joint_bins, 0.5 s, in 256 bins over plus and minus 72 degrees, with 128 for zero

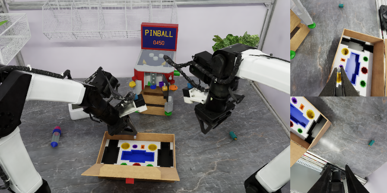R joints 32 73 68 -79 0 -4, 187 -190 165, 7 5 -100, 57 -82 0, 36. L joints -33 88 52 -24 29 39, 253 40 97, 9 -65 -76, -98 -17 3, 7. Camera -357 22 678, 81 -3 -58, -4 -100 0

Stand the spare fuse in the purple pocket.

128 128 128 128 128 128 103 129 129 118 141 129 130 0
